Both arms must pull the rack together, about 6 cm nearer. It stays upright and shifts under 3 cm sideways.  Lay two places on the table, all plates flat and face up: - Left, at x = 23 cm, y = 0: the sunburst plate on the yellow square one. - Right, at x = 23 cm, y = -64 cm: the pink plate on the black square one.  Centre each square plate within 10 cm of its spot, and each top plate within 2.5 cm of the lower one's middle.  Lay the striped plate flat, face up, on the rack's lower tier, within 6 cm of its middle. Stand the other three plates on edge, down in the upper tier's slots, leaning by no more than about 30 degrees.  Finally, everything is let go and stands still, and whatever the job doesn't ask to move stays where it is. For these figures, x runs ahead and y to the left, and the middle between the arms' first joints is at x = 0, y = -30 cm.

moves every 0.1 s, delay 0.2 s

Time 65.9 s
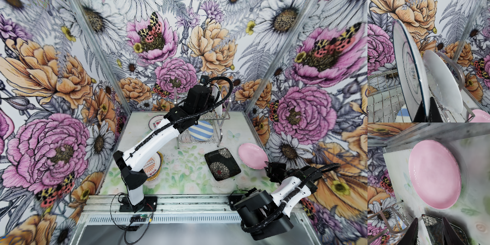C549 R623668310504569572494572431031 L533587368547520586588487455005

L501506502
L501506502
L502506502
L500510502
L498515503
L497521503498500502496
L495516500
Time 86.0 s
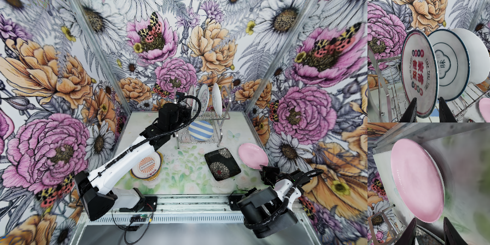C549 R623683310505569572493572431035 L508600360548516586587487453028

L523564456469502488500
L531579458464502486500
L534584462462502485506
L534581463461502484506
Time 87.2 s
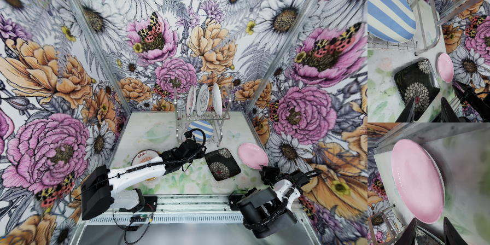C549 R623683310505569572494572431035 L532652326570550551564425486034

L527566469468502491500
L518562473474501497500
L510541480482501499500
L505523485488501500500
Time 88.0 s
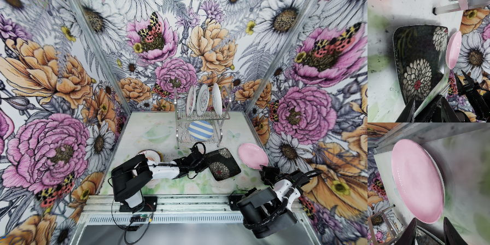C549 R623683310505569572494572431035 L543679317579555529552416516034

L497515491495501505500
L496514494496500505500
L496512496497500504500
L498507497498500503500
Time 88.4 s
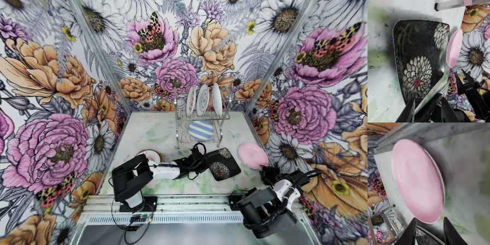C549 R623683310505569572494572431035 L544680316578556527553417519034

L499504499
hold
hold
L501498501
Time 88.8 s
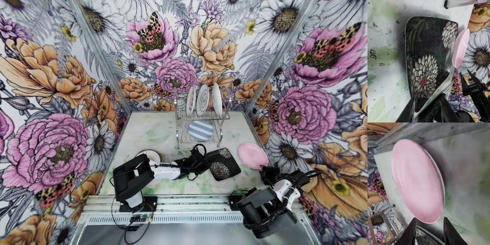C549 R623683310505569572494572431035 L543683315576559526555419521034

L501498501
L501498501
L501498501
L501498501
L501498501
L501498501
L501498501
R500511503 L503508501
R500522506 L504518501501501499505
R501528508 L505525501501501499505
R505526511 L505525500
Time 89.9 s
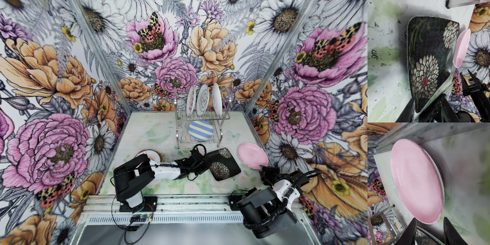C549 R622685310505569572494572431035 L543684315576560525556420521035

R510516514501501497500 L507519500
R513508518501502495500 L509514501502501497500
R516501521502502494500 L512508503502501497500
R514501521502503495500 L514503504502500497500
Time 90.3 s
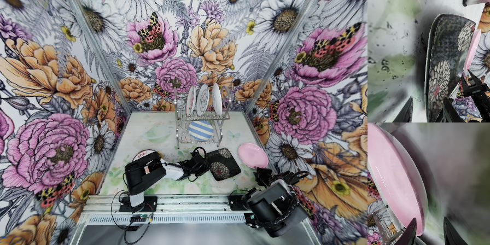C549 R620695312500570571491571430035 L544693315575561525557421522038

R512501514501503496500 L516500505
R510499508501503497500 L516502504
R508499504500503497500 L511502503
R506500502499503498500 L505502502
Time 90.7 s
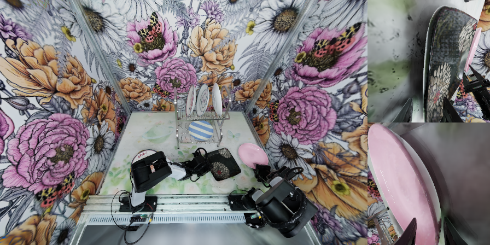C549 R622695317502569573494572431035 L548695316577559525555419520038

R505501501 L501502502
R504501501 L500502501
R503500501499501499465 L500502501500499500462
R501500501500500500465 L500501501500499500462
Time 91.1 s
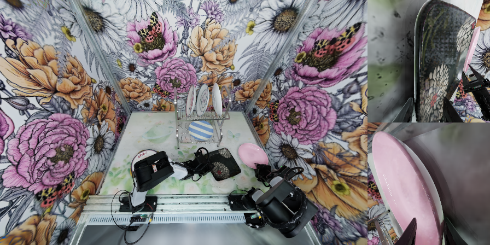C549 R623695317504569572493573432035 L550695316577558525555419519038

R501499501500500500486 L501499502500499500485
R500498502501499500495 L501499501500500500494
R500497502501499500495 L500499501500500500494
R500496502501499499495 L500499501500500500494
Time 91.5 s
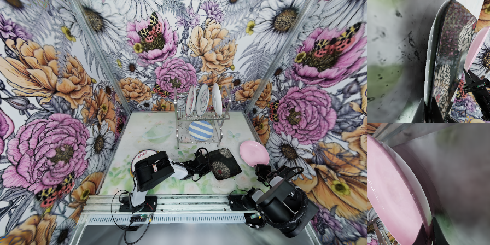C549 R624696317505570571493572431007 L550695316577558525555419520007

R500494498496499500495 L498497501502500496494
R500493493491499501495 L495495500503500491494
R501486492489500500495 L494490499504500488494
R501482491488499499495 L495483498504500487494
R499476492491499500495 L499469500504500489494
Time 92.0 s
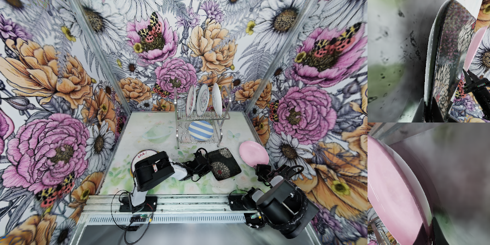C549 R623695316504573568491568428007 L549696316579556525553417519007

R498471492493499501495 L502456502504500490494
R497465493496499501495 L504442503504500491494
R496459494497499501495 L505430504504501490494
R496471494497499501495 L509434505505501488494
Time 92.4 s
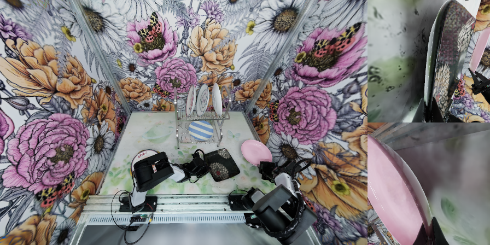C549 R624686316505577564492564423007 L547695314579556525552417520007

R495485494497499501495 L513442508506500486494
R495498494497499502495 L518447511507500484494
R496500495 L520446512508500483494
R499498497 L520446512508500483494
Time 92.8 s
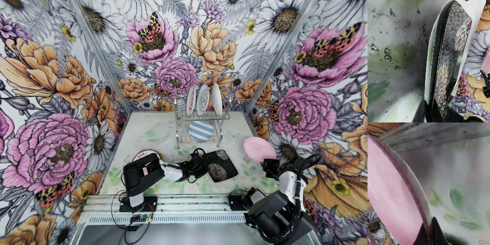C549 R624678315504578563492563423007 L544692312576561524557421522007

R500497498 L519446512508500483494
R501496499 L519447512508500483494
R502496500 L519451511508500483494
R502496501 L517461509507501485494
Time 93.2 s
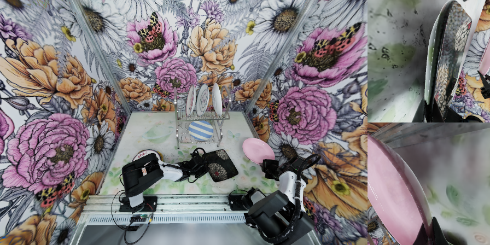C549 R623679314502579561492561422007 L544690313576560524556420522007

R502497501 L513475505505501489494
R502498501 L508486503504501493494
L505491502503501495494
L504493501502501496494
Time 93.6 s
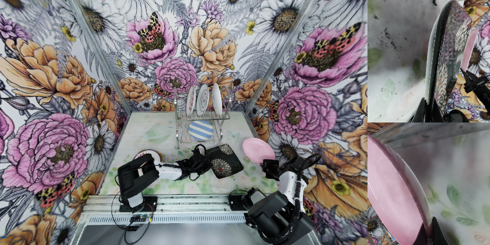C549 R623678315503579562493562422007 L547681315582551527548414519007

L503495501502500497494
hold
hold
L499504500
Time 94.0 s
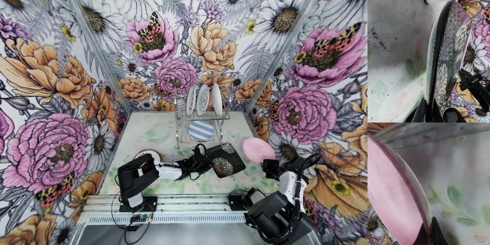C549 R623678315503579562493562422007 L549678316584547527544412517007

L498505499
L498505499
L498505499
L498505499
L498505499
L498505499
R500491503498496502495 L498505499
R501481506496492504495 L498505499
R501464514496486504495 L497508497498501503494
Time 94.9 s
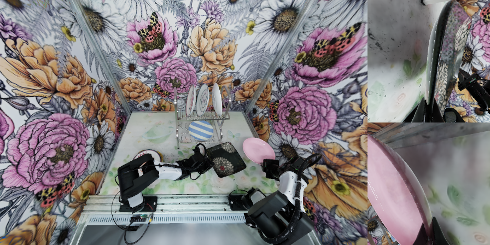C549 R623677315503579562493562422007 L549677316585546527543411516007

R498455518496480505495 L496511496498501504494
R485453519497474505495 L509511495496504507494
R472456517498470506495 L521511494494507510494
R459461515498467506495 L545509500495510510494
